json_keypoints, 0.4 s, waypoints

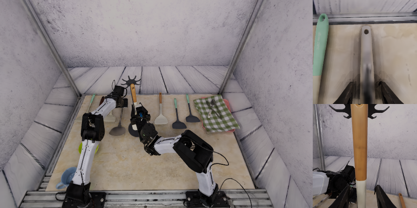R 388 49 277, 92 28 29, 29 -96 0, 35. L 635 199 19, 59 0 -81, 0 -100 -1, 40. Camera -148 -54 891, 67 0 -74, -1 -100 0
{"right": {"points": [278.4, 15.2, 242.3, 380.3, 74.9, 276.8, 396.4, 22.4, 276.7]}, "left": {"points": [564.8, 198.3, 116.3, 635.0, 168.8, 18.7, 635.2, 228.7, 19.2]}}

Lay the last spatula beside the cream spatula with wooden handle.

{"right": {"points": [286.1, 16.1, 240.1, 388.1, 77.7, 271.5, 404.6, 24.8, 272.9]}, "left": {"points": [564.8, 198.2, 116.3, 634.9, 168.1, 18.8, 635.2, 228.8, 19.2]}}
